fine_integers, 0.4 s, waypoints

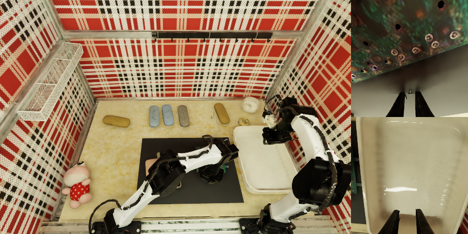R 314 -361 174, 16 2 -99, 9 -100 0, 20. L 196 -92 22, -13 8 -99, -45 -89 -1, 15. Camera -128 80 895, 64 -3 -77, -2 -100 1
31376,-36080,17435,-31193,-1435,-2484,1954,19650,-9170,2183,-30038,7201,2275,1514

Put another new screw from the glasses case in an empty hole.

31380,-36056,17435,-31171,-1449,-2513,1992,19579,-9122,5994,-30222,7236,1551,1936
